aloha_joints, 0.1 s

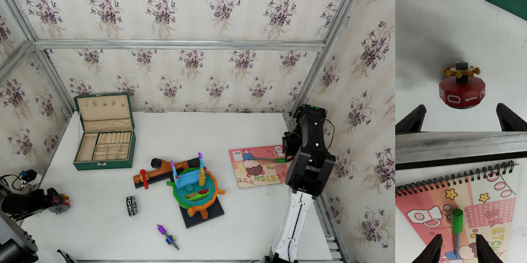R joints -20 142 135 -85 -2 76, 441 -452 65, -2 7 -100, -99 10 3, 42. L joints 47 84 53 -55 23 30, 216 444 78, 34 -21 -92, 24 -92 30, 89. Camera -113 -62 867, 65 -1 -76, 0 -100 2
[0.829, 1.459, 0.932, -0.963, 0.401, 0.515, 1.00, -0.356, 2.486, 2.348, -1.489, -0.036, 1.327, 0.47]

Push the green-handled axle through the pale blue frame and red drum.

[0.799, 1.488, 0.889, -0.903, 0.393, 0.476, 0.99, -0.351, 2.473, 2.269, -1.410, -0.028, 1.332, 0.47]
